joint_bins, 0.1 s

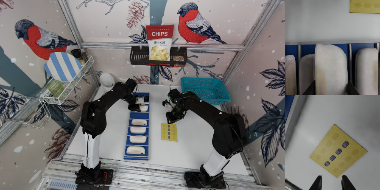R joints 24 100 81 -67 -9 -6, 295 -145 114, -1 19 -98, 51 -84 -17, 26. L joints -23 121 107 -63 24 68, 399 66 117, 3 -45 -89, -100 4 -5, 38. Camera -102 9 802, 68 4 -73, 3 -100 -3

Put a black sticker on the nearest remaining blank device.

130 135 128 129 134 152 73 128 128 127 128 128 128 74
